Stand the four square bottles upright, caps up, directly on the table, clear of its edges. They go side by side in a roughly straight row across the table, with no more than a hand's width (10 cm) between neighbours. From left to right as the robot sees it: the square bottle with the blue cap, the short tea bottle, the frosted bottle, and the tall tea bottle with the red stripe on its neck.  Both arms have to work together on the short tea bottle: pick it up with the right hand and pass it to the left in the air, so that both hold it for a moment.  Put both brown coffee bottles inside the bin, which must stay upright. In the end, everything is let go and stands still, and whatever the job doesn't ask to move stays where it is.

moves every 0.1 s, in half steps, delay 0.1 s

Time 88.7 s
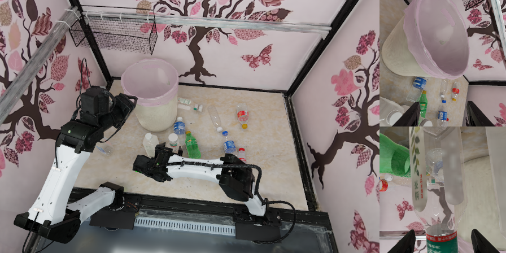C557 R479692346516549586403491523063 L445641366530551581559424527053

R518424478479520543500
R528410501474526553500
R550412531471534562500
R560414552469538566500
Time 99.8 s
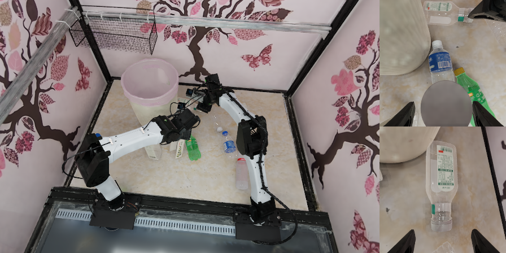C557 R513707421463582544531466589063 L488691371504579561599507484066

L500522504
L500518500496504500480
L502514498496504500480
L502512496496502500484
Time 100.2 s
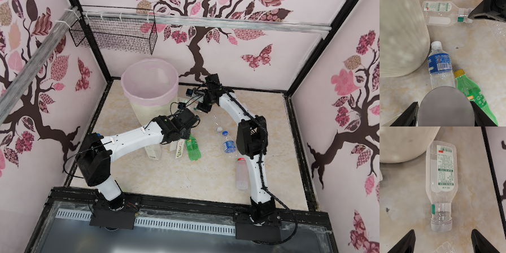C557 R513707421463582544531466589063 L488692372505579561598507484046

L502510496496502500494
L502510496498502500493
L502508496
L502506496498502498495
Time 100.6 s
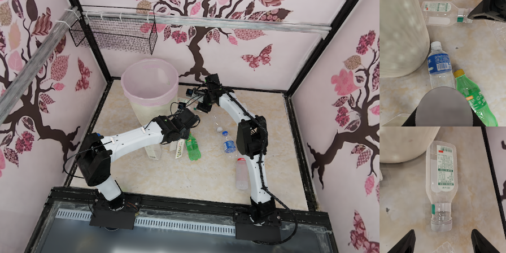C557 R513707421463582544531466589063 L488692372505579561598507484039

L502506496
L504504496498502498462
L504502496498502498462
L504502496498502498464
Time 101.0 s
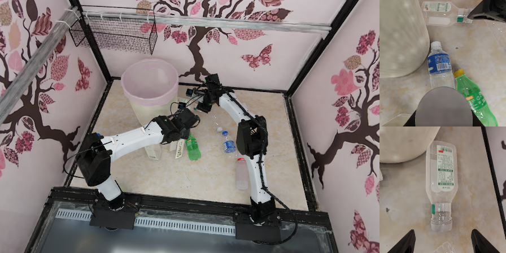C557 R513707421463582544531466589063 L488692372505579561598507484037

L504502496498502498464
L504502496498502498464
L504502496
L504502496
L502504496
L502502498
hold
L502502498
L502502496
L502502498
L502502496
L502502498
L502502498
hold
hold
hold
L502502496
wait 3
L497496490506500497490
L496490482511500495490
L489480469521500492490
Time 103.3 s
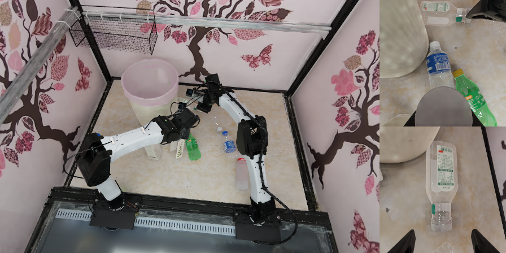C557 R513707421463582544531466589063 L488692371507579561598505483037

L487470457529502491490
L483466452537500490490
L481464460541498487490
L483464478537494488490
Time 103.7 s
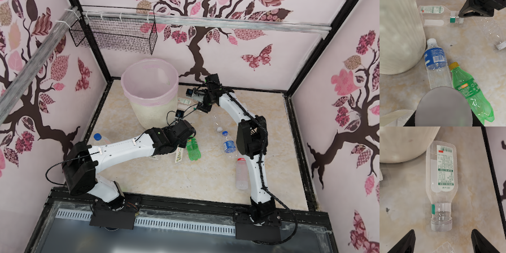C557 R513707421463582544531466589063 L487691361514571569597503477037

L485464488535492488490
L487466493533490488490
L485468492531490489490
L488468497527490489490
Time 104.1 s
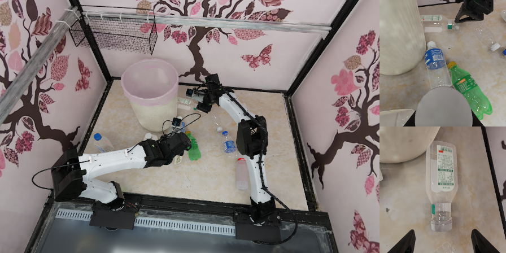C557 R513707421463582544531466589063 L486690356517562576597502476037

L488468499525490489490
L488470499525490491490
L486474498525492491490
L486474502521492492490
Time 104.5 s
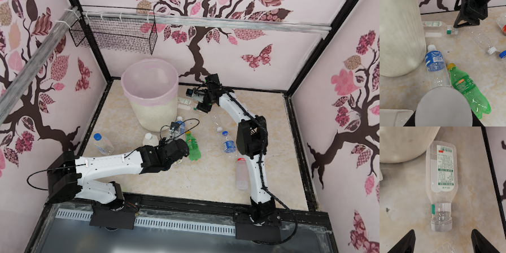C557 R513707421463582544531466589063 L485689354519556581597501476037

L486472504519492492490
L488472503517492494490
L490476503515492494490
L491478507514492496490
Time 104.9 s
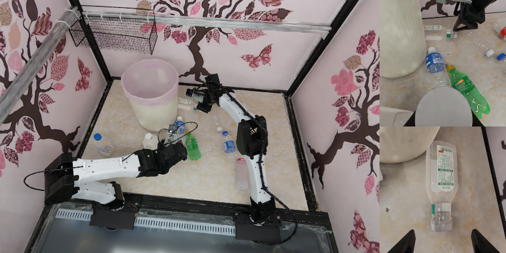C557 R513707421463582544531466589063 L485689353520553583597500476037

L489478509512492497490
L489478509512492497490
L489480507512492497490
L489480507512492497490
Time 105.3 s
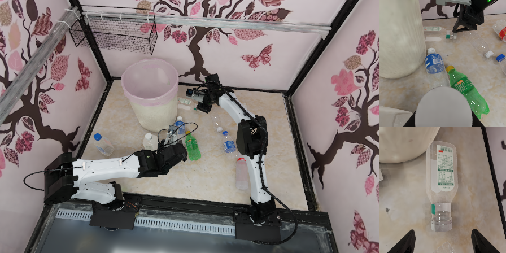C557 R513707421463582544531466589063 L485688353520552583597500476037

L489480507510492499490
L491480507510492499490
L491478507510492499490
L491478507510492499490
L491480507510492499490
L491480507510492497490
L491480507510492497490
L491480507510492497490
L491480509510492497490
L491480507510492499490
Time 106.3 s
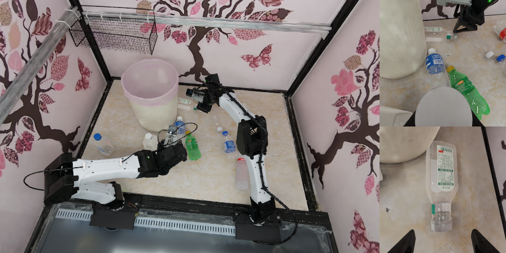C557 R513707421463582544531466589063 L485688353520551584597500477037

L493482507508494497490
L493482507508494497490
L494484505508494497490
L494484505508494497490
L494484505506496497490
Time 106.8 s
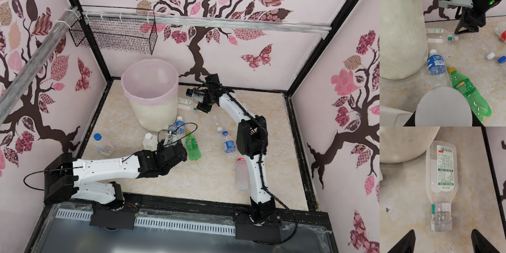C557 R513707421463582544531466589063 L484688353519550584598500478037

L495484507506496497490
L495484507506496497490
L494484505506496497490
L494484505506496497490
L494494505508494497490
L494504505508494497490
L493510507509492495490
L495510507510492497490
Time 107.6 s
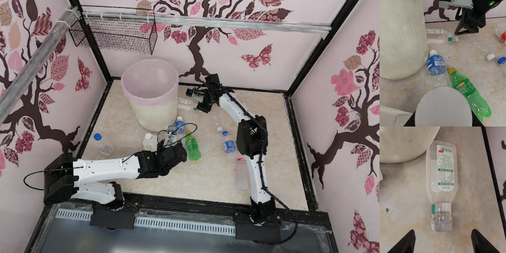C557 R513707421463582544531466589063 L484689353519549585598500478037

L497502506510492497540
L499498506508494497540
L495498507506494499534
L492500505504496502500
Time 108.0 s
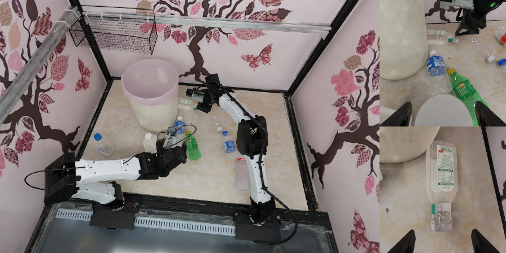C557 R513707421463582544531466589063 L485689354519547586598498479075

L492500505504496502500
L492502505504496502500
L492502505504496502500
L491492489500498504500
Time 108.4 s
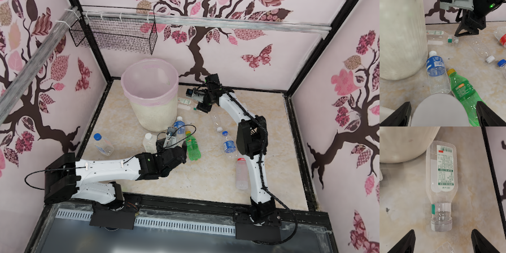C557 R513707421463582544531466589063 L485689354520547586598498479075

L487482475499498506500
L483468460499498506500
L481450452
L474430449504494502500
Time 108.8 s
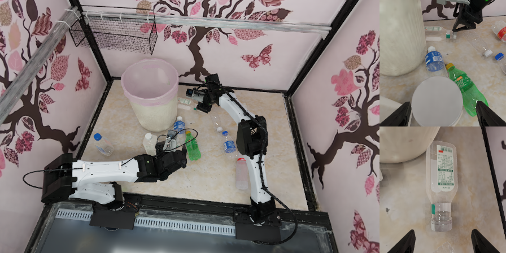C557 R513707421463582544531466589063 L485688347522549584597498476075

L466420445504494504500
L458408466505502506500
L455398491505508506500
L455394527509518507500
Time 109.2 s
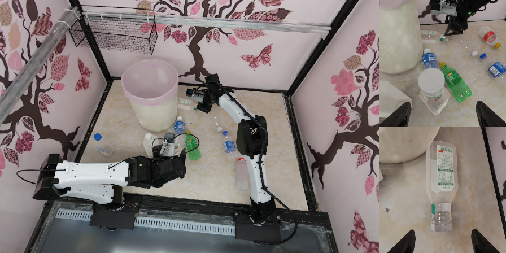C557 R513707421463582544531466589063 L483674340527548584596494472075

L465394548513530511500
L479402563520542514507
L501400566527552511507
L519408558531554509506
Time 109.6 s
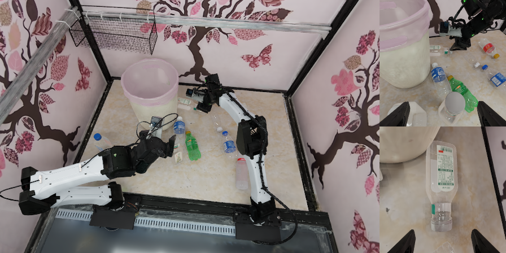C557 R513707421463582544531466589063 L474661350533544584593498464081

L529412545533556504500
L533424526530548501500
L530430515526540497500
L528438501522528496500
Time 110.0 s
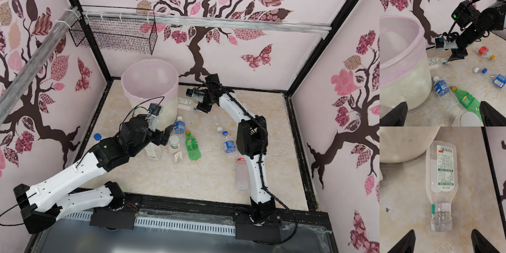C557 R513707421463582544531466589063 L474655358546539580585506448084

L522446498517520494500
L516450498515512492500
L510450501513506490500
L506452503513504490500
